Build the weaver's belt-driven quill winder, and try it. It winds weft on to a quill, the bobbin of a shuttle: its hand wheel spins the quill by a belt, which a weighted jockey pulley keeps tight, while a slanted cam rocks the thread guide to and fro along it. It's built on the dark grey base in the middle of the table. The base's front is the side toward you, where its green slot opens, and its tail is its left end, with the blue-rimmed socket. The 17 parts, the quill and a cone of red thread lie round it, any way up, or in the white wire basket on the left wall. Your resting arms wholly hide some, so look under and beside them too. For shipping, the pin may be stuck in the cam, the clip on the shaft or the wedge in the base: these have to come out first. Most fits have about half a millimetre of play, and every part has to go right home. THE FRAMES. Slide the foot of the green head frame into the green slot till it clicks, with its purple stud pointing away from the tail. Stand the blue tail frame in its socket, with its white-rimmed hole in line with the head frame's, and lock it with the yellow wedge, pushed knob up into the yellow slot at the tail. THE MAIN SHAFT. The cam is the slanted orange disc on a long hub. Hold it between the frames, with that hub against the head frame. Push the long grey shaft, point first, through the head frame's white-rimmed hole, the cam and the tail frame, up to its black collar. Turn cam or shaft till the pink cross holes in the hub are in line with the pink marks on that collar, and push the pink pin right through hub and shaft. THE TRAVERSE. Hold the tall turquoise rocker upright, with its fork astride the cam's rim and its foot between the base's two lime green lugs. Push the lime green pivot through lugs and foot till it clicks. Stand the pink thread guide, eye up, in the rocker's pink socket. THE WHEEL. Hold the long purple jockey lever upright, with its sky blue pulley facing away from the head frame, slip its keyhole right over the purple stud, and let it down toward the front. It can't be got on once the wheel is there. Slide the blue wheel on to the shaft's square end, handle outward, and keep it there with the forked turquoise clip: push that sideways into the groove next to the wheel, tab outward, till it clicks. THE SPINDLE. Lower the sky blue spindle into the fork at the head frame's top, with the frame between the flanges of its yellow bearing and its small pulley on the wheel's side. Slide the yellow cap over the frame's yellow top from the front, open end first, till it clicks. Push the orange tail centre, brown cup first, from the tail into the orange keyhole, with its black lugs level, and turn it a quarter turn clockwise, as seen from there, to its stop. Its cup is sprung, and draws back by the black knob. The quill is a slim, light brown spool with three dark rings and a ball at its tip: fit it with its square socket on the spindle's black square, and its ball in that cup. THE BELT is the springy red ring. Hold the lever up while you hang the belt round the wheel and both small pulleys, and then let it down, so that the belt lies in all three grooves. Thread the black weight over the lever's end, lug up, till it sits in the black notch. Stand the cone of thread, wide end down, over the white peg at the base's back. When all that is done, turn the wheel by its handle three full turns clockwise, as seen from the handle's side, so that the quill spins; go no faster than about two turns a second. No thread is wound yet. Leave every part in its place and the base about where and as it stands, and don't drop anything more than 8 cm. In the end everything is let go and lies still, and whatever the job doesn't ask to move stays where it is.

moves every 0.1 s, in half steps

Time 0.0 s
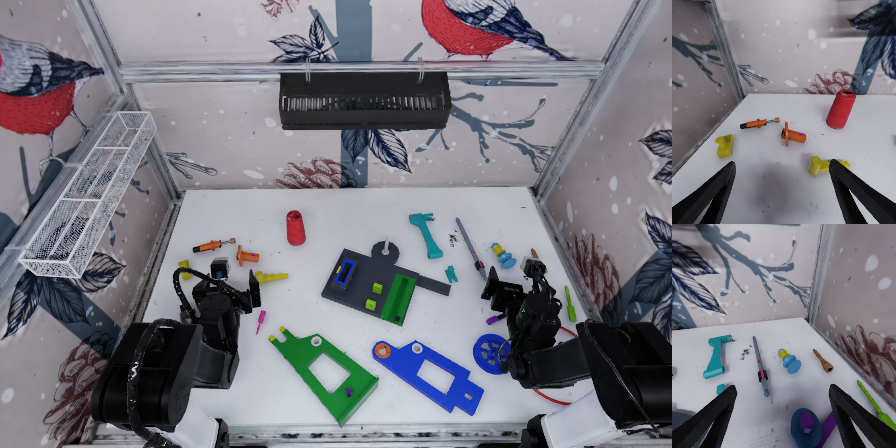C550 R603687373521517596598502478093 L437689373484521596599505515092

R500504510494500499500 L505502509494502499500
R500506523489498499500 L509506521489504499500
R499506538480496497500 L514504537482504496500
R499498554476494498500 L519496551478506497500
R497494555466492498500 L523490550471508495500
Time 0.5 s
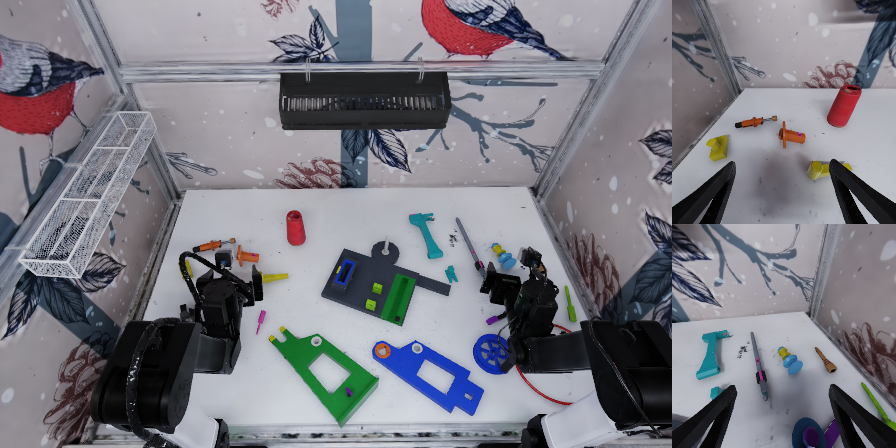C550 R604688379521526594598500478093 L439690379485530594599507514092

R493496550458490497500 L526492543462508494500
R491494535450488498500 L528490529454508493500
R492496519446486499500 L529490515448508492500
R491490495443486501500 L528484491445508491500
R491482479441486502500 L525478473443508491500
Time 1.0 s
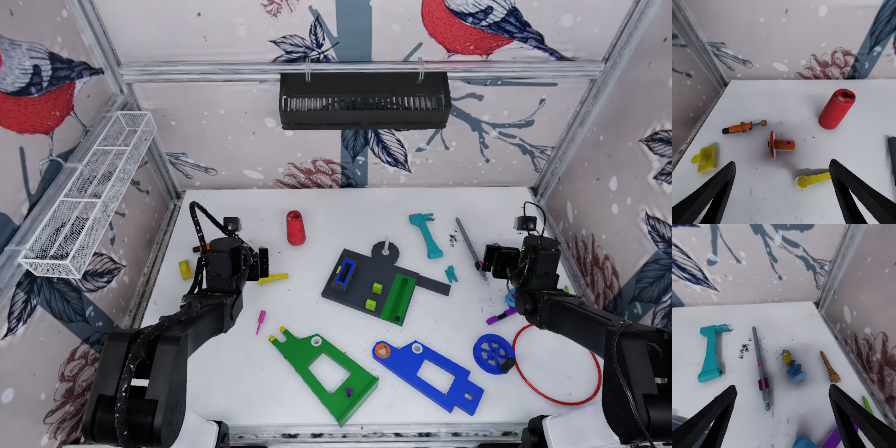C550 R603682388516549586599496484093 L443684386490550586599506508092

R489470456441486502500 L524468449441506492500
R488460441441486505500 L523460435441506492500
R485452415441486505500 L520452411441504492500
R485446398440486508500 L518446395440504491500
R483444379442486509500 L513442376443502491500
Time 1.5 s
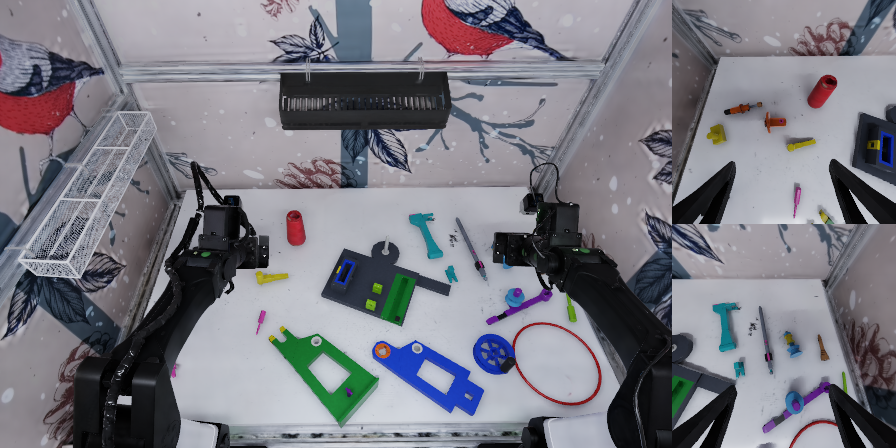C550 R602670380509572568600496491093 L446671378495573568600504503092

R482442368445486510500 L514440363444502493500
R479448365449488509500 L510448359450502493500
R478452366453488511500 L506452364452502494500
R481464383462490509500 L504464381461500495500
R484470401468492507500 L503470399466500496500
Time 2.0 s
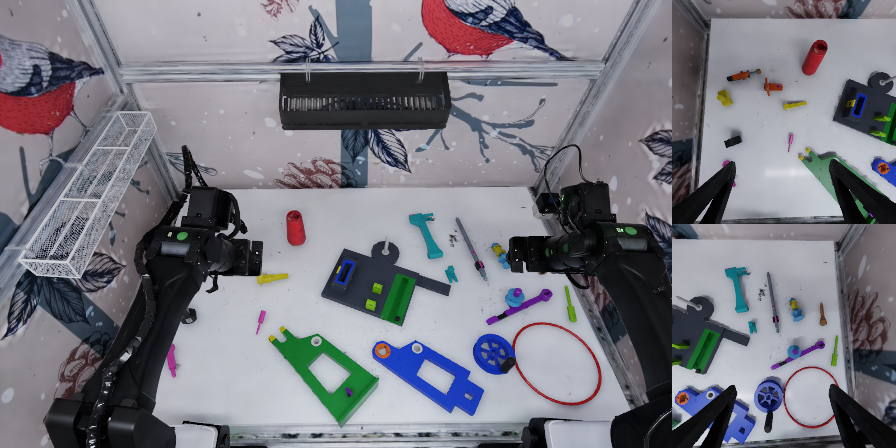C550 R600659362502587549600499497093 L448660359497588548600503501092

R488482429478494504500 L502482428476500495500
R490486455485496504500 L502488450485500497500
R494490472494496502500 L503490468492498496500
R494486482 L503486478
R494484489 L503482485
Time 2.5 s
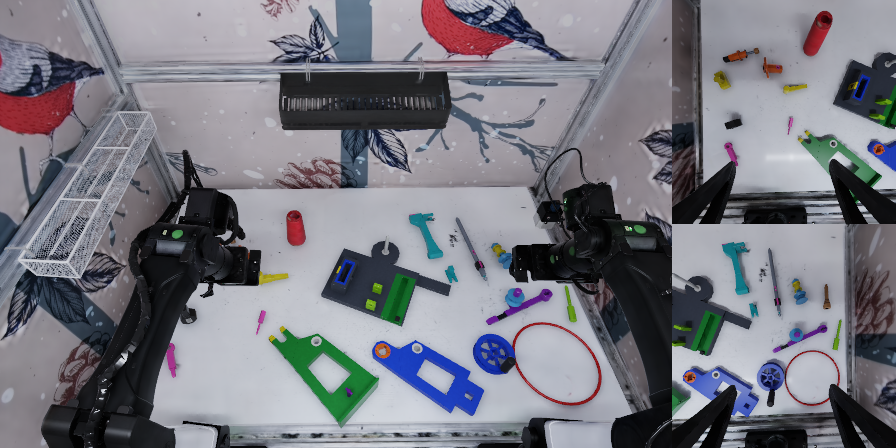C550 R599659355501591541600500497093 L448660353498592540600502501092

R495482491 L503482488
R495484494 L503482490
R498488497 L502488493
R499494498 L503494498
L501500502
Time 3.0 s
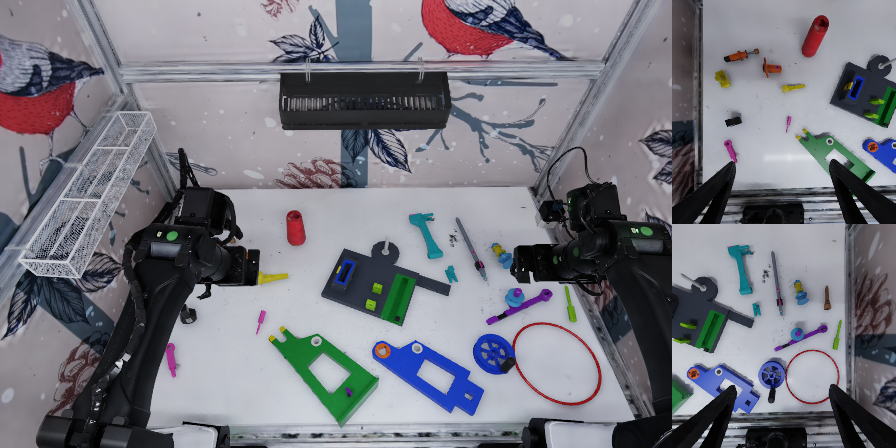C550 R599657354500591542600501499093 L448657351499591541600501502092

hold
hold
hold
hold
hold
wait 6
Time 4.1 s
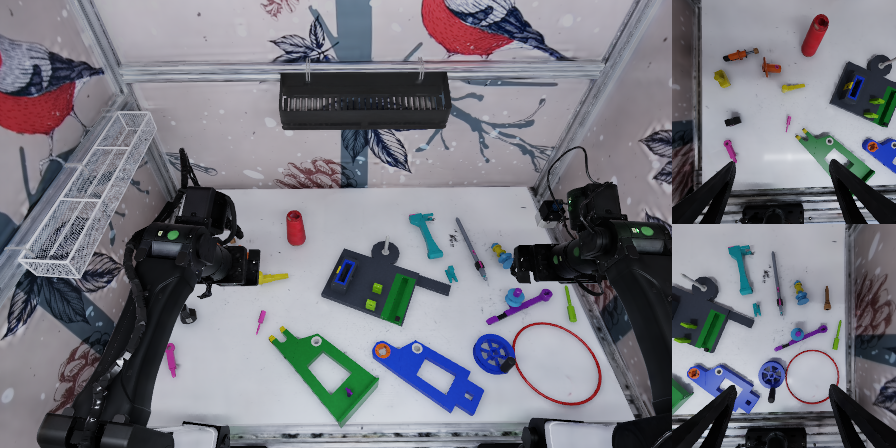C550 R599656354500591542600501499093 L448657351499592540600501502092

hold
hold
L505508524506504501472
L510514545510506500472
L520530585518510497485
L529544614524514495500
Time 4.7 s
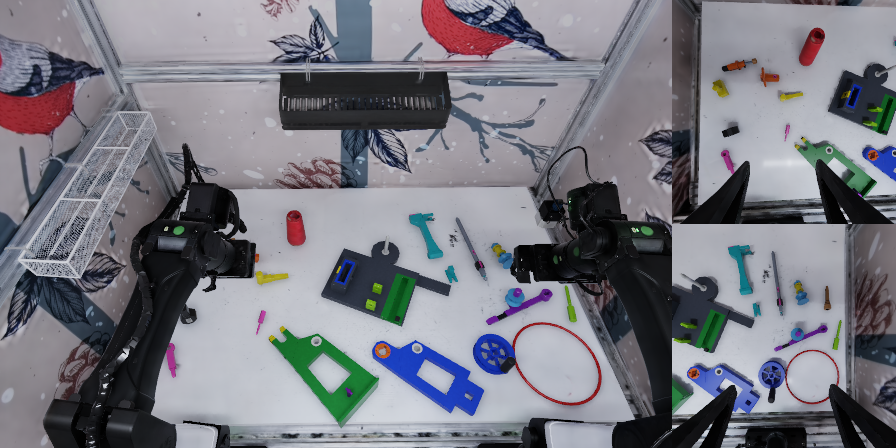C550 R599656354500591542600501499093 L449659359500589545600500500065

L541562642531518494500
L549566662540520492500
L554566673550524492500
L557564676557526492500
L557558666562528492500
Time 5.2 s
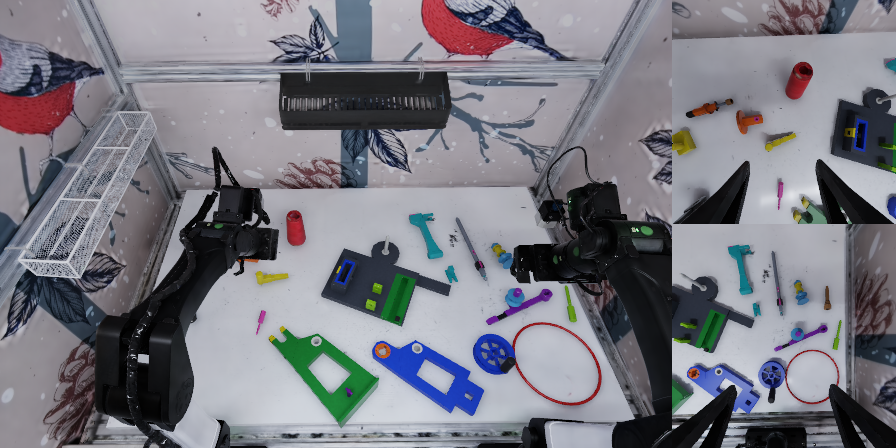C550 R599657354500591542600501499093 L457678386509580559599497489065

L558552655565528493500
L556542631564526494500
L552532611564526494500
L547518587558522496500
L539508571550520497500
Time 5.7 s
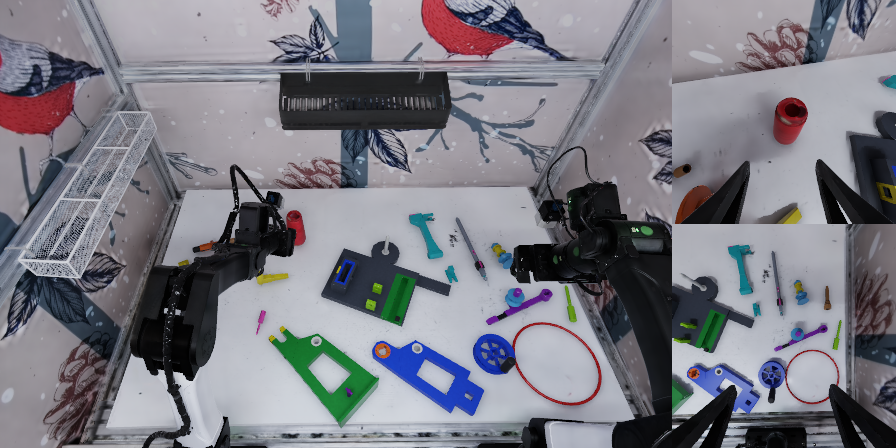C550 R599657354500591542600501499093 L465693407521561577597498475065

L532500558539514498500
L528498549529510498500
L520496533520508500500
L514488522514506499500
L511480514513504500500
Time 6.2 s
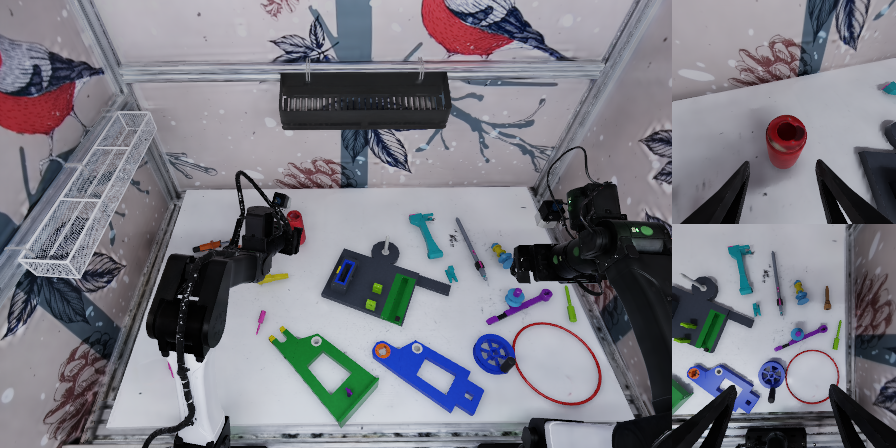C550 R599657354500591542600501499093 L468696414524552582596500471065

L509480511510504500500
L509486508508504501500
L508488507508504501500
L506492505506502501500
L505496504
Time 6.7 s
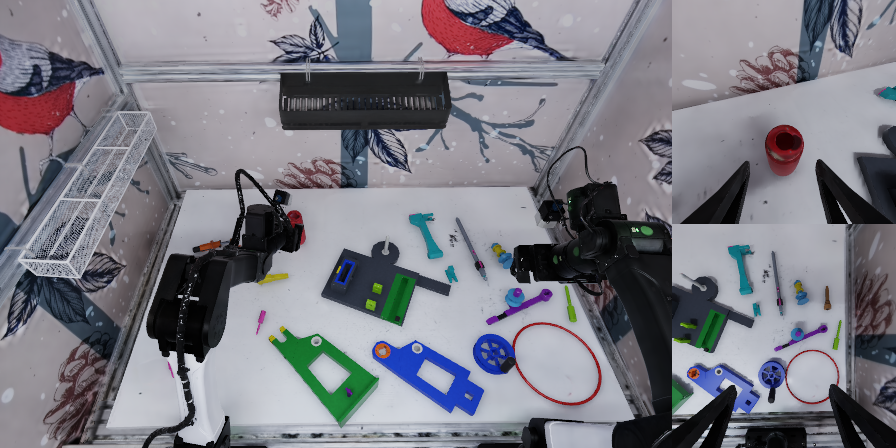C550 R599656354500591542600501499093 L469693415525549583595502470065

hold
hold
hold
hold
hold
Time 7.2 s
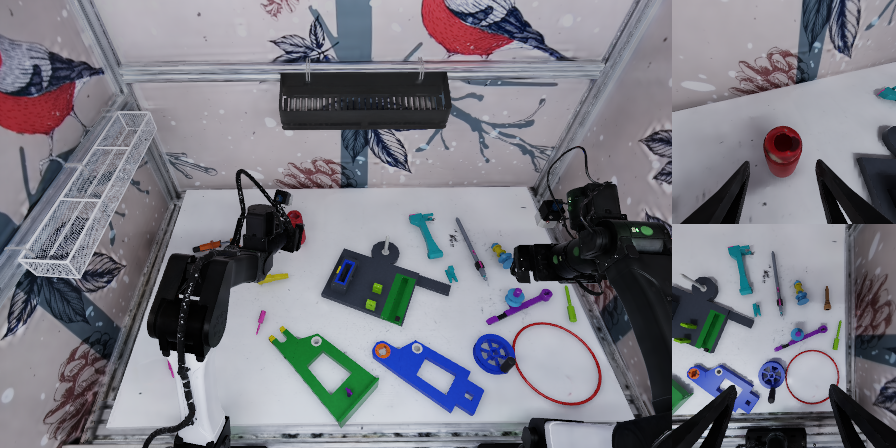C550 R599656354500591542600501499093 L469694415526549584595502470065

hold
L500502507
L502502516498496501500
L504506522
L505512519
L501518514496496501500
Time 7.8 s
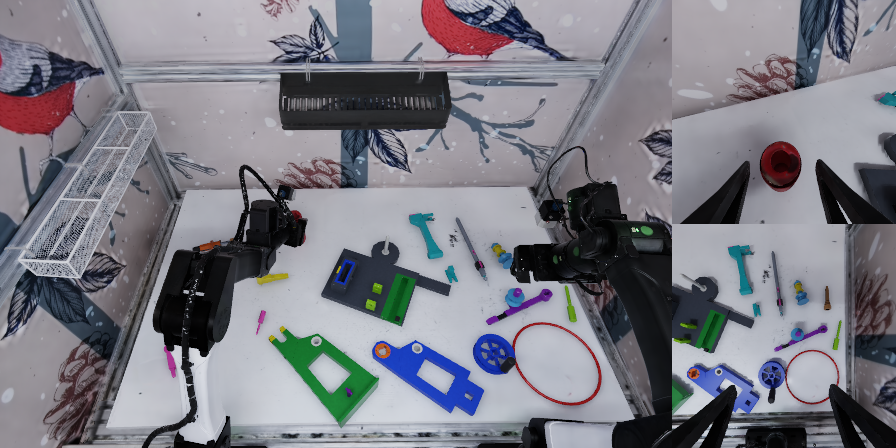C550 R599656354500591542600501499093 L471693419527547584595502469065

L497520510494496502500
L496520508494496502500
L497516510494496502500
L497518510494496502500
L498518507494496502500
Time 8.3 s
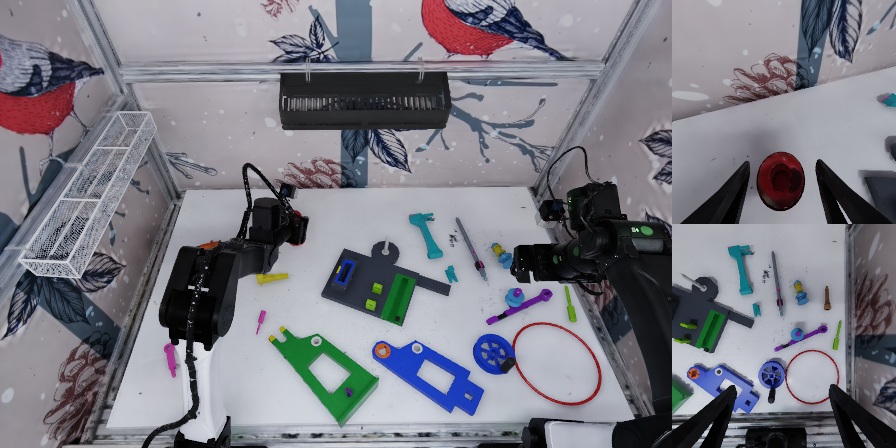C550 R599656354500591542600501499093 L472694422527547584595502469065

L496518501494494502469
L493516498494494502469
L492514496494494502484
L492514496493496500494
L492512496493496500494
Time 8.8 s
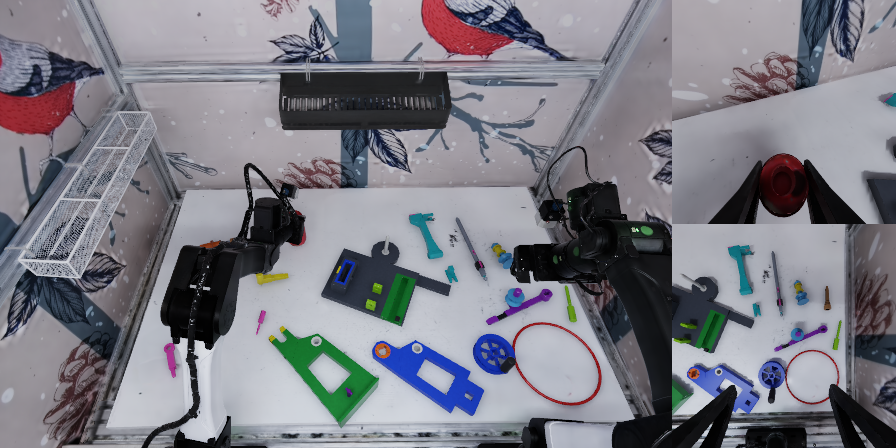C550 R599656354500591542600501499093 L472695422526547584595503469040

L492512496496496501494
L494512495496496501504
L494512495
L495512496
L495512496
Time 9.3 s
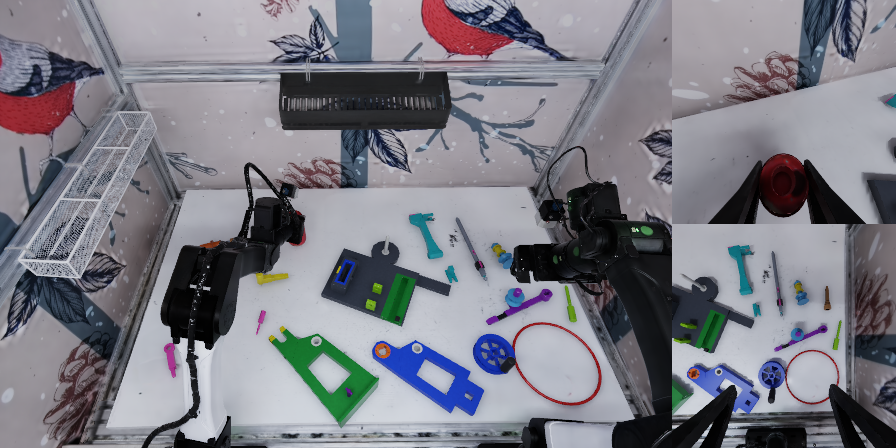C550 R599656354500591542600501499093 L472695422525547584595502470040

L495512496
L496512495
L496512495
L496512495
L496512495
L499512496
L499510496
L499510496
L499510496
L501510494
L499510496
L499496496
L499480496
L501458494
L499436496
L500422497
L503412500
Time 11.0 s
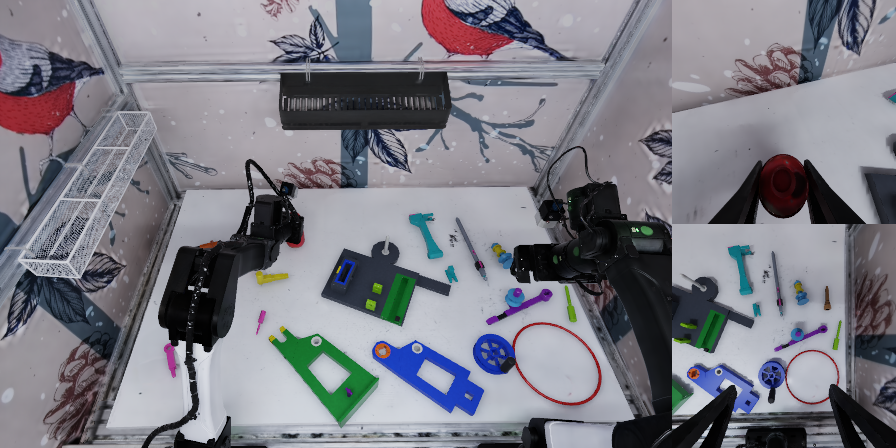C550 R599656354500591542600501499093 L471695421523554581596502472040

L506412505509502498500
L507414510515504496500
L508414514518504494500
L508412517521504494500
L512412516521504494500
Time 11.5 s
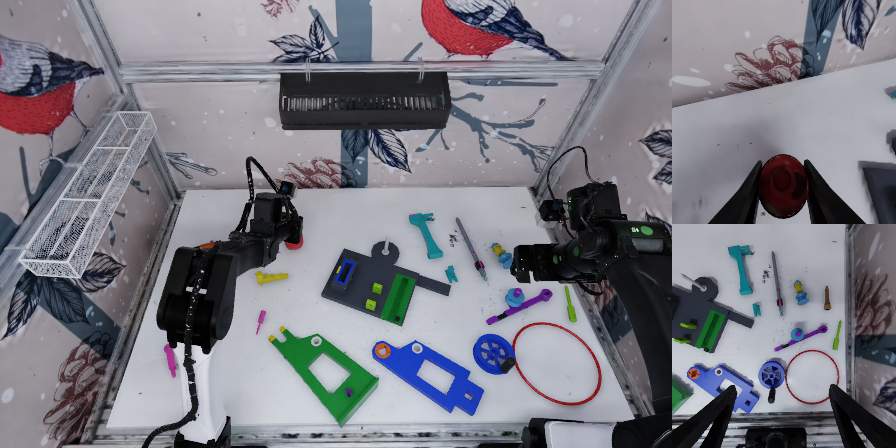C550 R599656354500591542600501499093 L471695420522557579596502472040

L512412516521504494500
L511414517521504494500
L509418521521504494500
L507434520519504495500
L507462512512504496500
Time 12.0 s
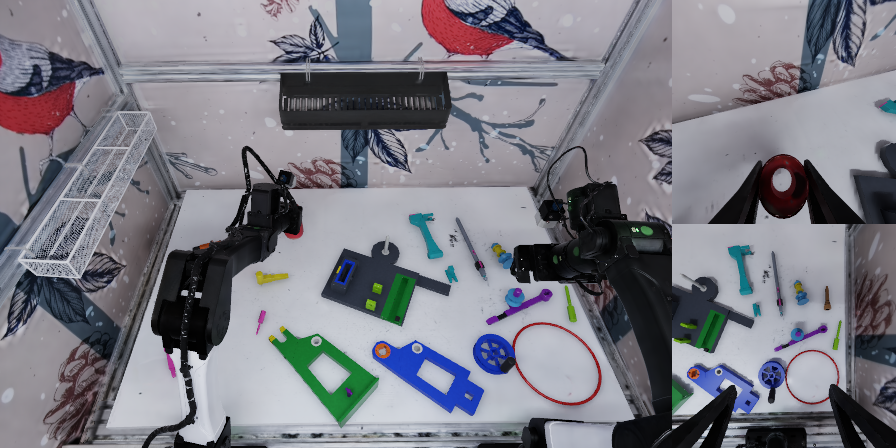C550 R599656354500591542600501499093 L471685421523551583596502472040

L506490505506504498500
L504502502
L504504502
L501506502
L500508500
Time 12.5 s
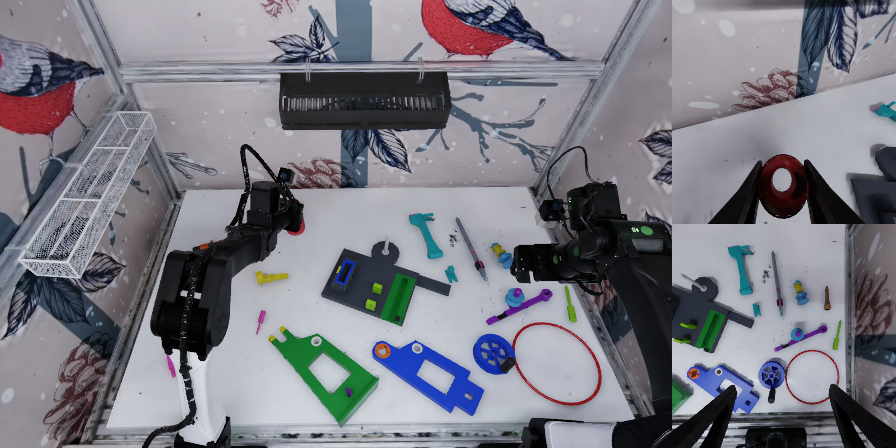C550 R599656354500591542600501499093 L472683422525549584596502470040

L500510500
L500510500
L499512498
L499512498
L499512498
R491508522503500508500 L519496498498502501500
R483514543508500514500 L536478498500506500500
R467528581516500528500 L562448495500510500500
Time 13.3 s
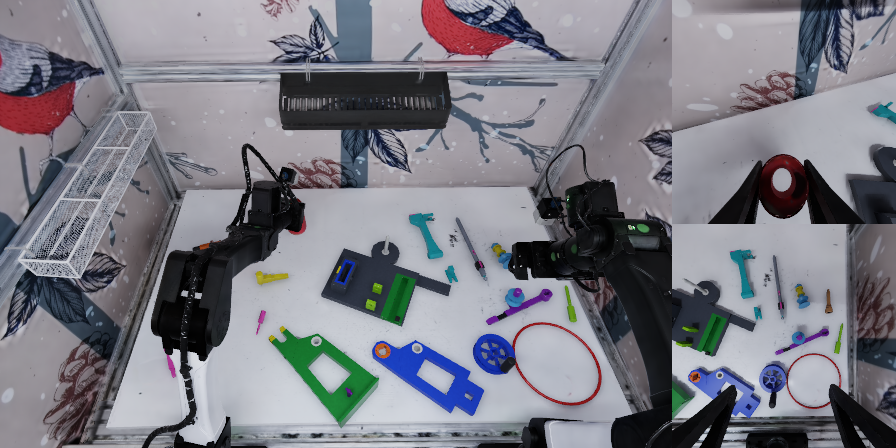C550 R598657358498590544600503499093 L474682422526548583595502469040

R451540611523500540500 L590420492500514500500
R432554635530496555500 L613394479502518499500
R420556652536494566500 L620382466500520500500
R410550652540488572500 L624384448497520500500
R404542647545484579500 L625384439497520500500
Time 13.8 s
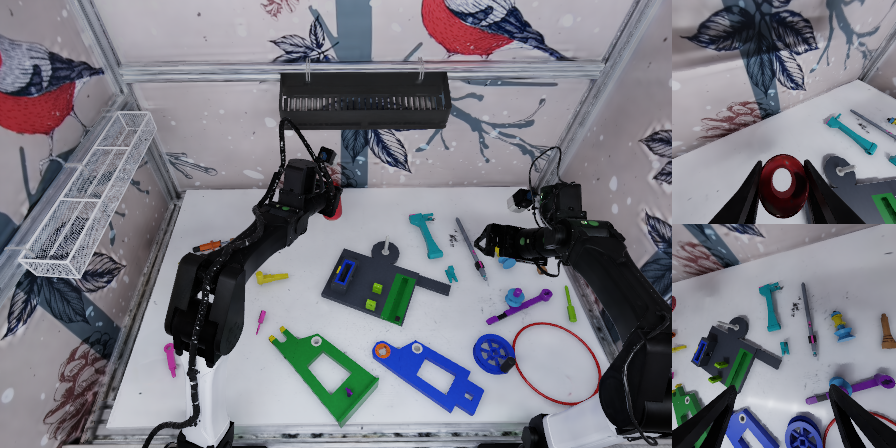C550 R587672382470578555594534502093 L501663419541545579588503453040

R403532623547476580500 L628422437496520501500
R403524600545470579500 L633460440494518502500
R408514563543464576500 L621520455490512503500
R412506537542458571500 L610570473486508505500
R424498506536458560500 L581610493485502507500
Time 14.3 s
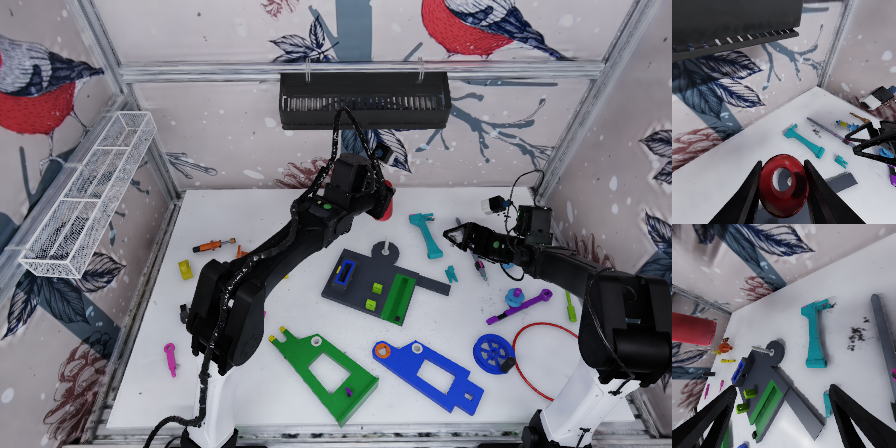C550 R572686397434546559569569523093 L530656407555544571578503438040

R435494487532458551500 L558622503485498507500
R449488476526462541500 L527594509491494505500
R460488470522466531500 L509566511497492500500
R473488475516476521500 L500540510500492500500
R483490478510484513500 L497528510500492500500
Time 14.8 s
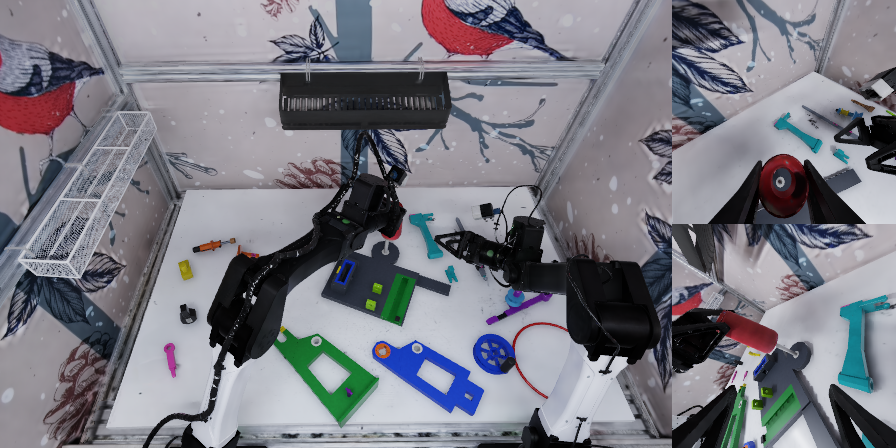C550 R564686396418524551548577542093 L536670407554548568578502437040

R489494483506490508500 L495524509497492500500
R493502485502492506500 L493524508497492500500
R493508485499494506500 L492528506496492501500
R495510484498494504500 L494530505496492501500
R496510488 L494528505494494502500
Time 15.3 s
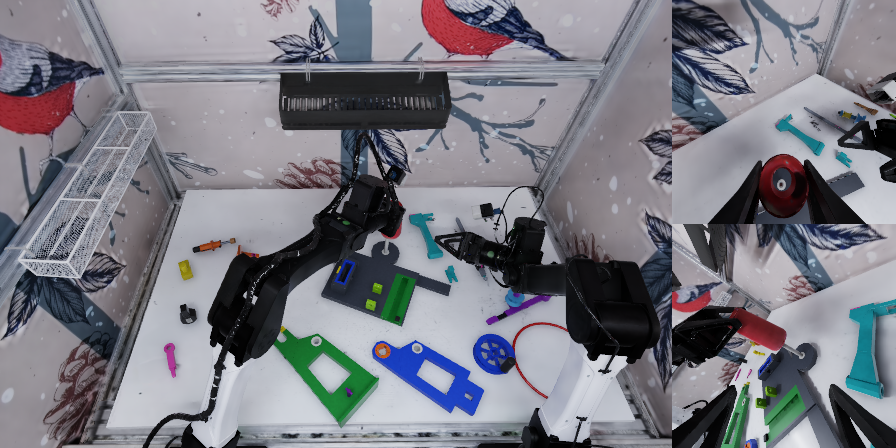C550 R563685395415520549545577545093 L536671408553548570579502439040

R497506492 L495522504497496502500
R499502498 L497512500
R499502498
L500496500
L502492499
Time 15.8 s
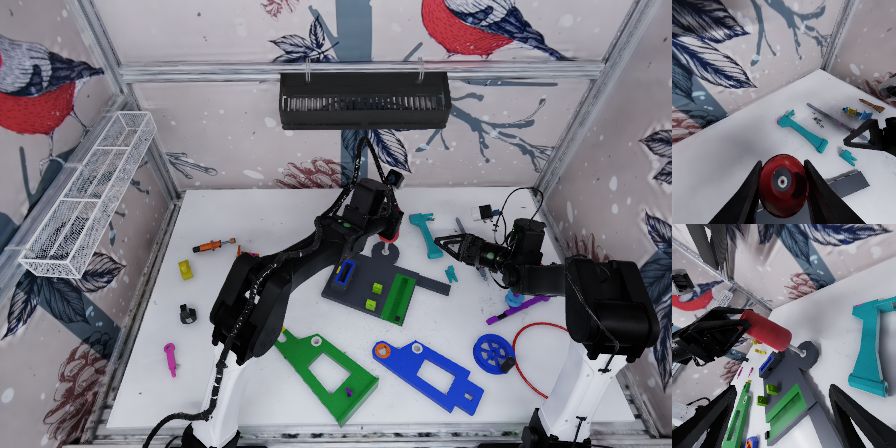C550 R563685394415520548544578545093 L535674408551550570580502440040

L502492499
L502492499
L502494499
L502494499
L500494500
L502494499
L500494500
L502496499498502501500
L500496497498502504500
L496498501498502507500
L491498505496500508500
L491496505496500508500
L491500505495500509500
L494506502496500508500
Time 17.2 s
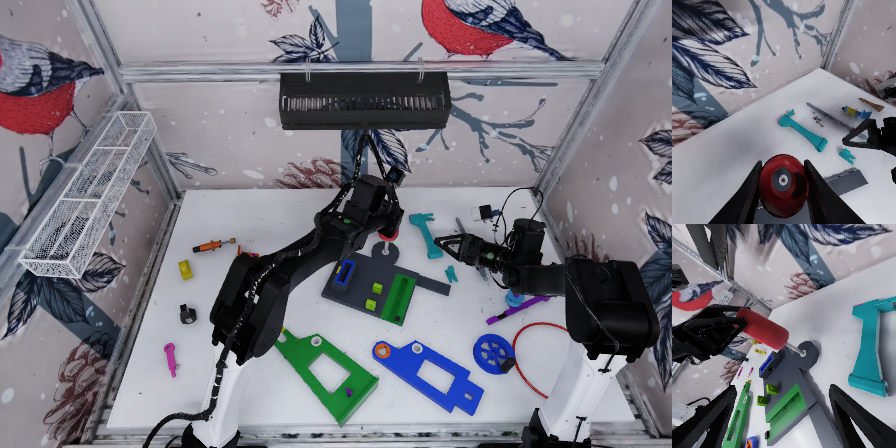C550 R563685394415520548544578545093 L535672408551551569580503440040

L494510502496500508500
L496514501498500507500
L494512502498500507500
L497510502
L498508504
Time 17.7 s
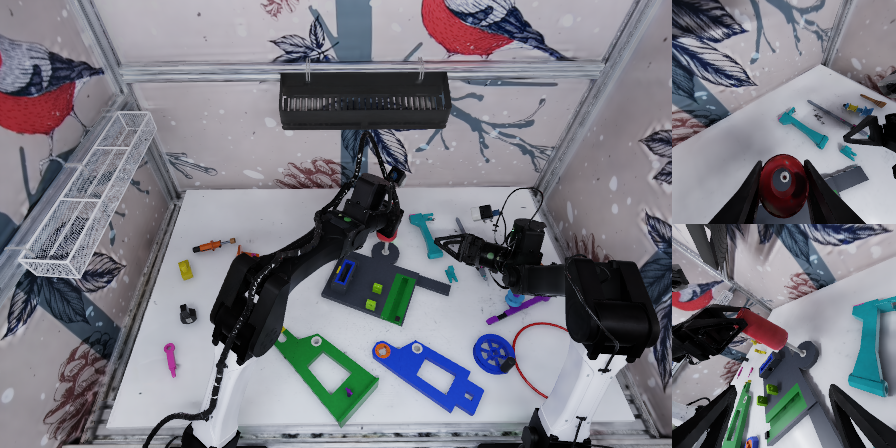C550 R563685394415520548544578545093 L534672408550553569579504439040

L500508503
L501506502
L500502500
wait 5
L500510500
L500524500
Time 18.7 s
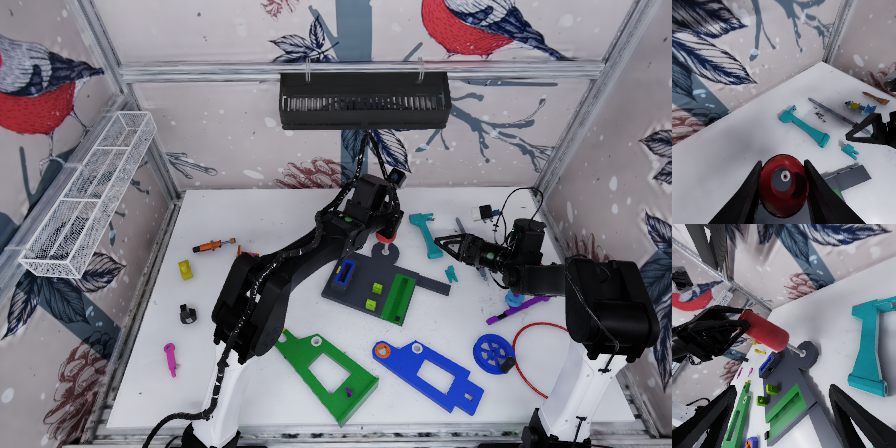C550 R563685394415520549544578545093 L534674408549554568579505439040

L500540500
L498556501
L500566500
L498566501
L500548500
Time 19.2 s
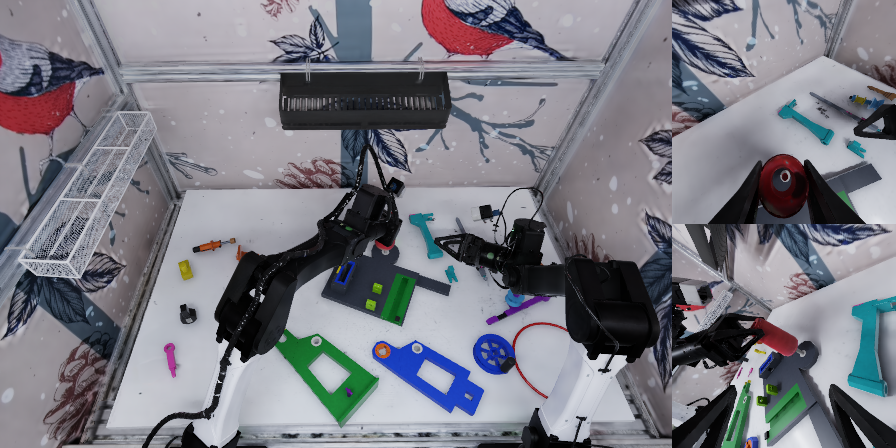C550 R563685394415520549544578545093 L534682408549555568579505439040

L498540501
L500534503
L498536501
L497538500
L496538498
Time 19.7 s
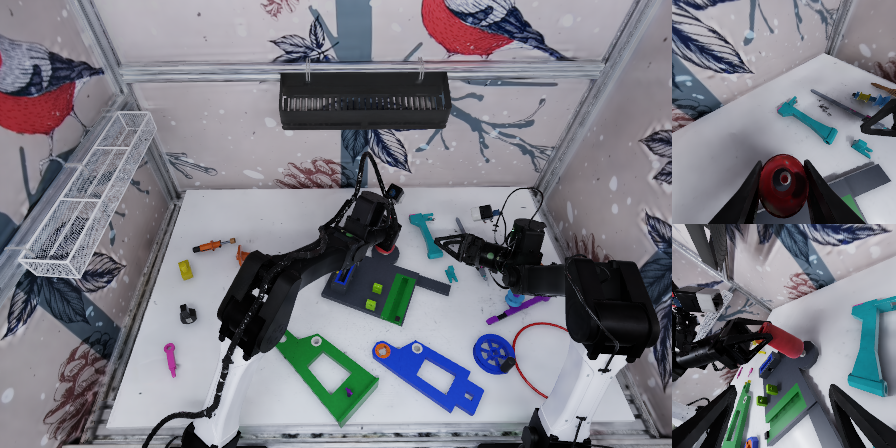C550 R563685394415520548544578545093 L535686408549554568579505439040

L496536498
L496534498
L496538498
L496536498
L496530498
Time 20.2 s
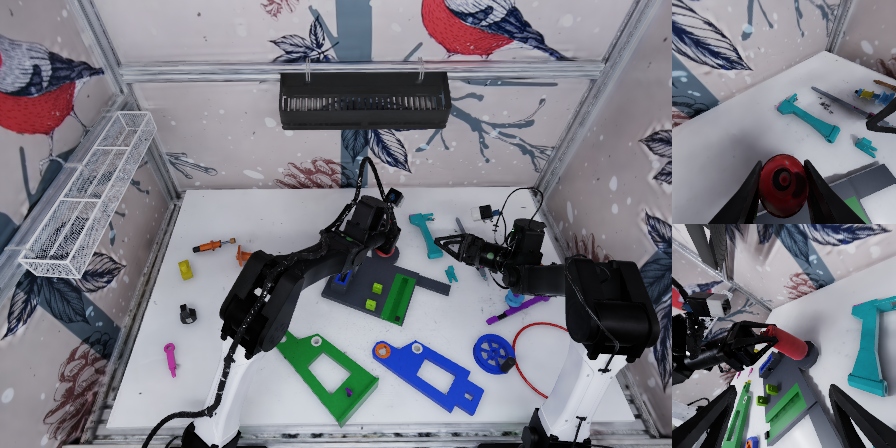C550 R563685394415520548544578545093 L535689408550553569579505439040

L496524498
L496520498
L495518496
L495520496
L495518496
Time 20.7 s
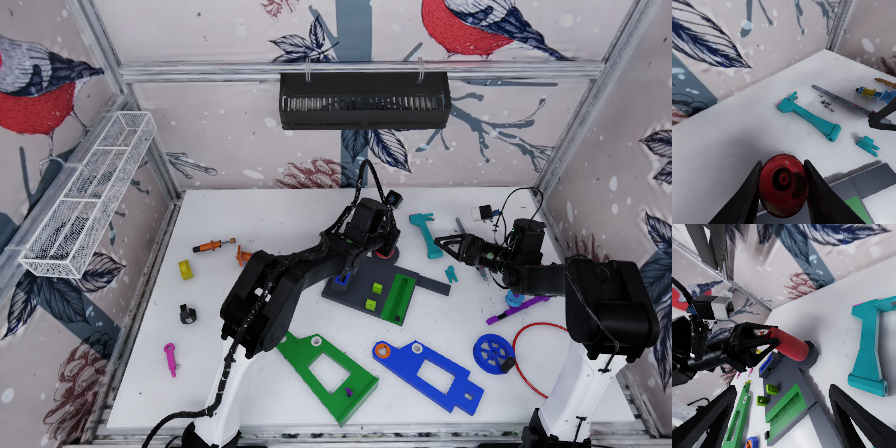C550 R563685394415520548544578545093 L535691408550553568579505439040

L497512500
L497508500
L497508500
L497508500
L496508498
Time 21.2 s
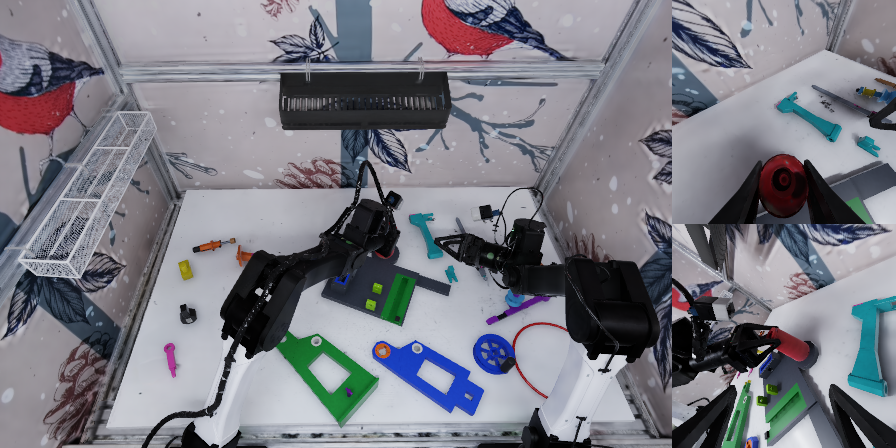C550 R563685394415520548544578545093 L535691408550553569579505439040

L497506500
L497506500
L496508498
L496506498
L497506500
L497506500
L499504498
L500502500500500500500
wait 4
L500502500500500500520
L500502500500500500520
L502502499500500500513
L503494498
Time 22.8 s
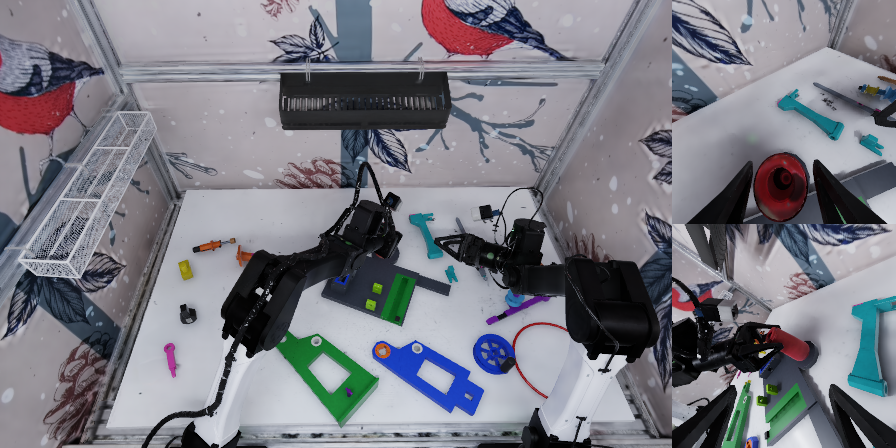C550 R563685394415520548544578545093 L534692408549554569579505439059

L504490499
L504490499
L504490499
L504490499
L504490499
L504490499
L503490500
L501490502
L501490502
L501490502
L501490502
L501492502
L501492502
L501492502
L501492502
L491482489
L483474478
R477500500495498496460 L464458462500500500500
R454500500488494494460 L450438455499498498500
R420496494480490487475 L422418451496494501500
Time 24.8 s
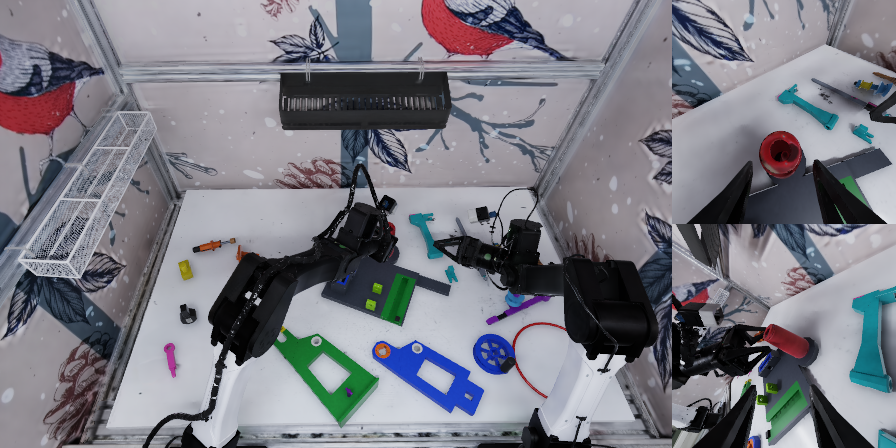C550 R560687393415524546544580541053 L529688402548555568580505440059

R390486491477486483495 L391414453489490506500
R367480471472482474500 L357426448479482509500
R359478452467480467500 L339442442470478513500
R363478421466478456500 L331466428461474515500
R371482397465476448500 L330484416454470515500
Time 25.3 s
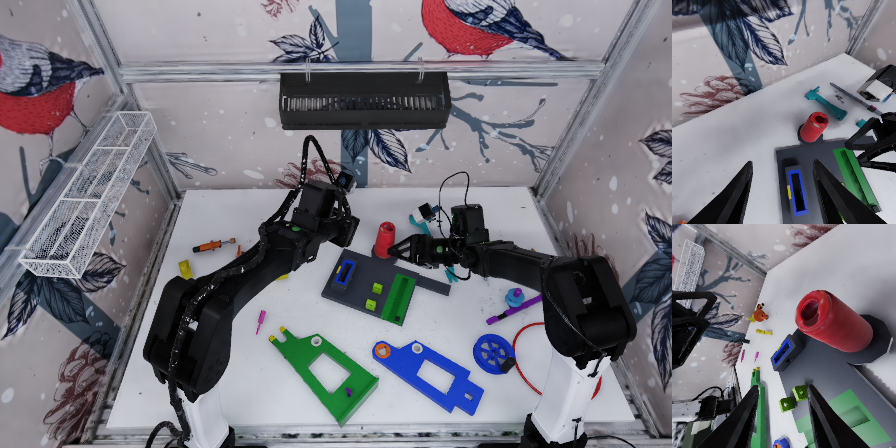C550 R531687385415546525552578534050 L501667396536560571588504452059

R391496372468472439500 L332500400451466515500
R408506357472470431500 L333506388447464513500
R431524344479464420500 L340508373447462513500
R447536339487460414500 L344506365446460511500
R469556342497454407500 L356506356447460510500
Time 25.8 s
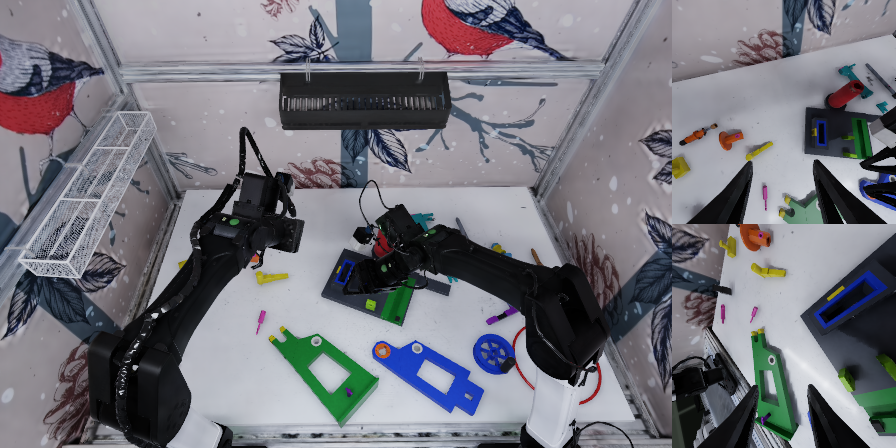C550 R507687357438579498570557543050 L470660379516577562597500475059

R487580349502452400500 L368504352449460509500
R508586370510450401500 L392502359455464507500
R522574390517450407500 L409498368459468506500
R533554424520458424500 L433500390466474506500
R535540450519466440500 L449502408472480504500
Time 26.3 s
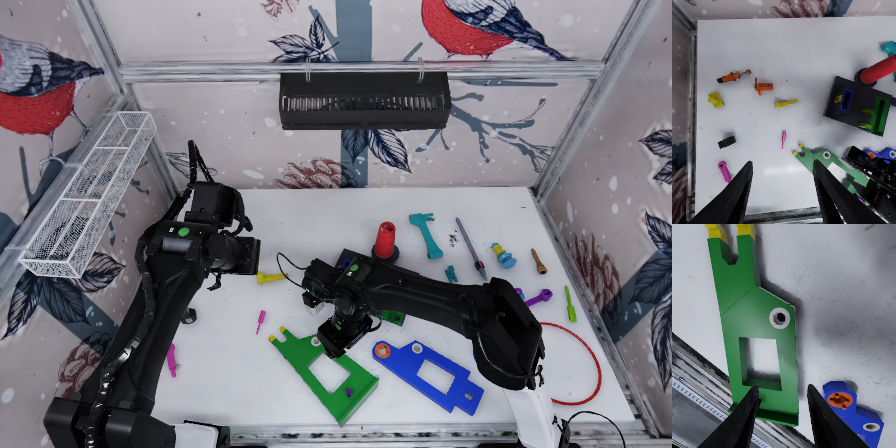C550 R502702332488599491569515571050 L451657358502588548600500497059

R535534476517478459500 L470506435480488503500
R527532492512488473500 L481506456484492502500
R518518501508494484500 L491506472488496501500
R516512498504496489500 L493506480491496502500
R514508495501496492500 L493504485493498500500
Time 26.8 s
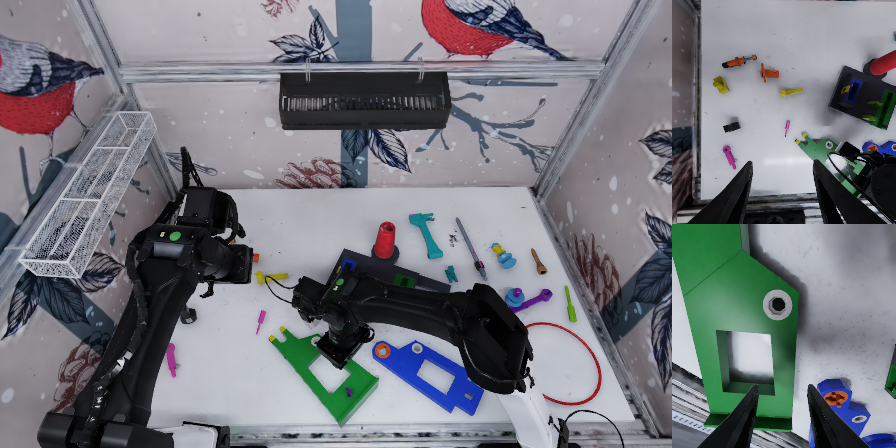C550 R504706331500600496565503576050 L449658353499590543600501500059

R511506494500498493500 L493502485493498500500
R508504494501498494500 L495502486496498501500
R508504494 L497500492
R507504492 L499500496
R505504494
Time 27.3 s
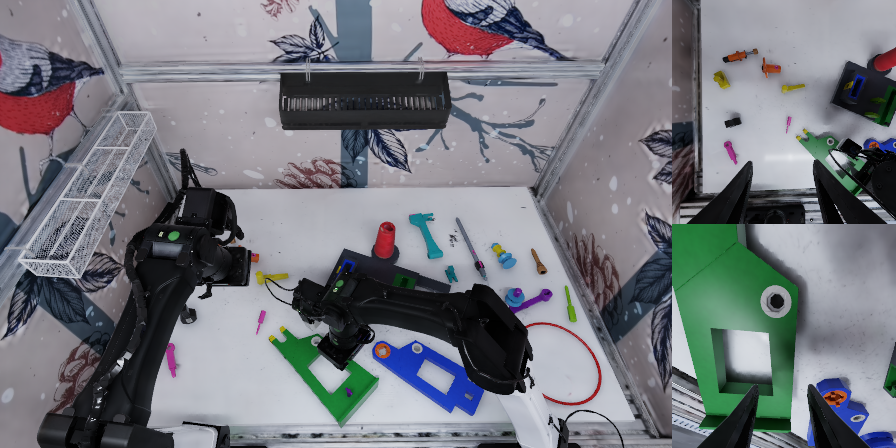C550 R505706331501600497564501576050 L448658351499591541600501501059

R505502494
R505502496
R506502498
R504500499
hold
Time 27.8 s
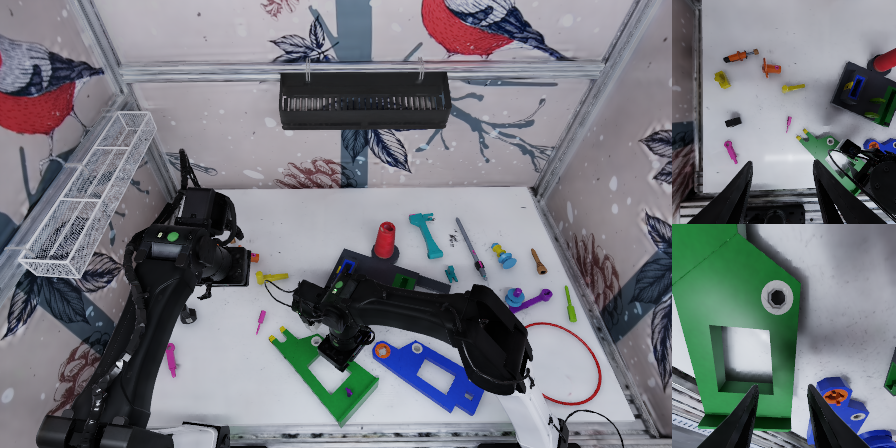C550 R505706330502600497564501577050 L448658351499591541600501501059

hold
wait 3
R502510499
R503522498499500498500
R503530498
R498528501
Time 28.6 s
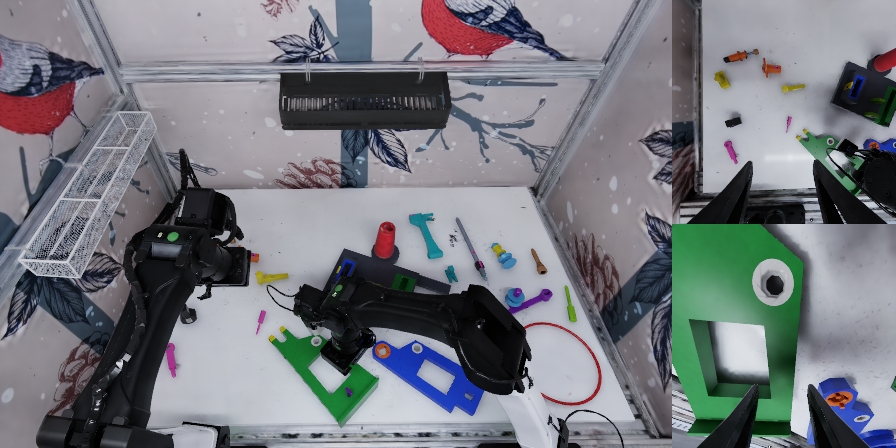C550 R507709329506600495564500577050 L448658351499591541600501501059

R494524505
R489518506
R488516507
R489518506
R492518506
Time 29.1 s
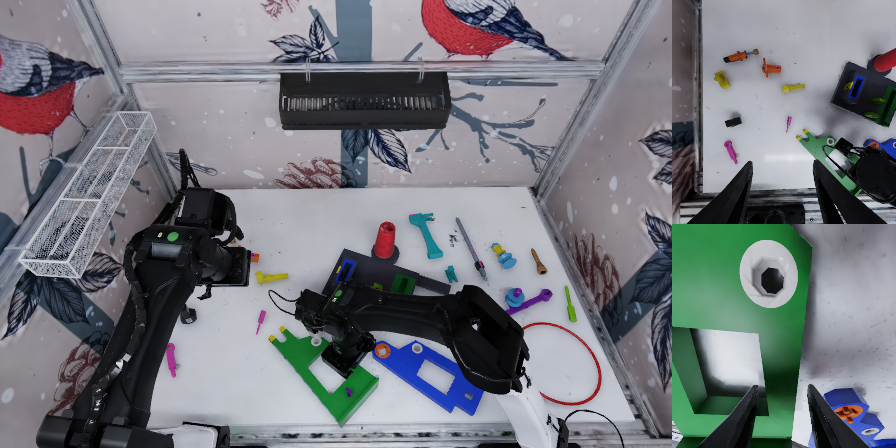C550 R508713329506600495564500577050 L448658351499591541600501501059

R492516506
R491510505502500503460
R489504506502500503460
R490502507502500503469
R490500507502500503477
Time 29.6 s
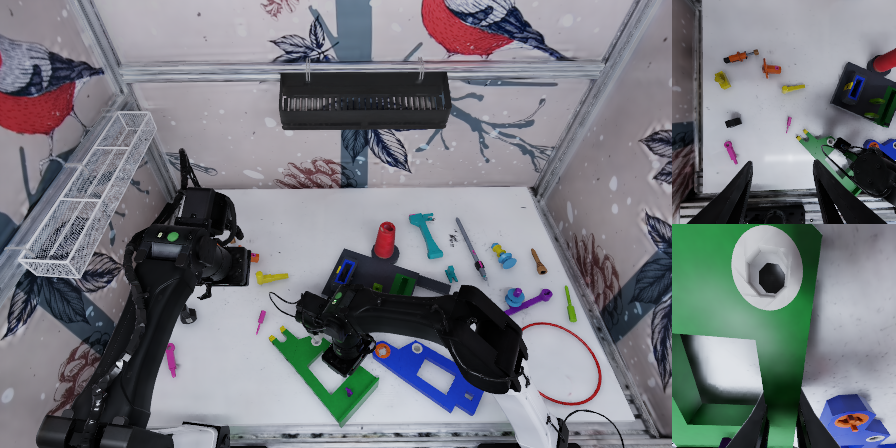C550 R508715329506600495564500577023 L448658351499591541600501501059

R490500507502500503477
R490500507502500503477
R492500506
R492500506
R492500506
R494500505
R494500505
R495500504
R495500504
R495500504
R495500504
R495500504
R495500504
R495500504
R497500502
R497500502
R497500502
R497500502
R497486502
R498470501
